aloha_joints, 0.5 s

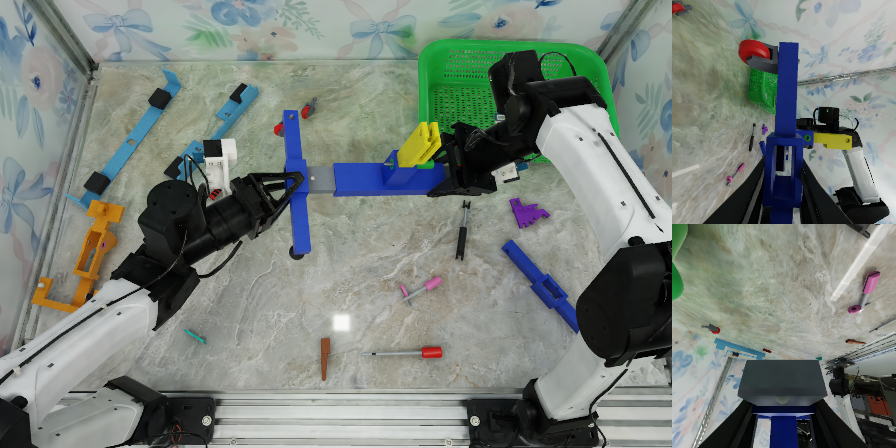R joints 10 106 94 -69 -35 94, 358 -147 184, 3 59 -81, -99 -11 -11, 46. L joints -25 72 33 29 27 -73, 322 71 235, 60 -78 -16, -7 -25 97, 30. Camera -2 0 844, 39 1 -92, 0 -100 -1
[-0.434, 1.262, 0.580, 0.506, 0.466, -1.270, 0.32, 0.169, 1.844, 1.642, -1.203, -0.614, 1.644, 0.50]

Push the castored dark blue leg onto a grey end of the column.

[-0.432, 1.259, 0.569, 0.504, 0.438, -1.272, 0.00, 0.165, 1.850, 1.652, -1.210, -0.602, 1.645, 0.00]
